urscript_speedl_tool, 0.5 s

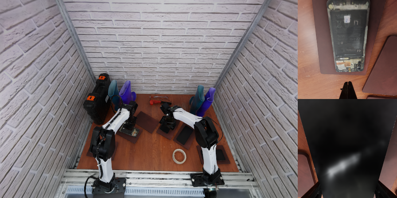R 148 893 457, -8 100 5, 85 10 -52, 73. L -126 837 420, 1 100 2, 37 -2 93, 0. Camera 936, 1 77 64, 100 -1 0

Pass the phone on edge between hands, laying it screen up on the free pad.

speedl(in_tool([0.001, 0.002, 0.010, -0.03, 0.01, 0.00]), a=5) # right
rq_move(93) # right
speedl(in_tool([-0.001, 0.002, 0.000, -0.01, 0.00, 0.00]), a=5) # left
rq_move(255) # left
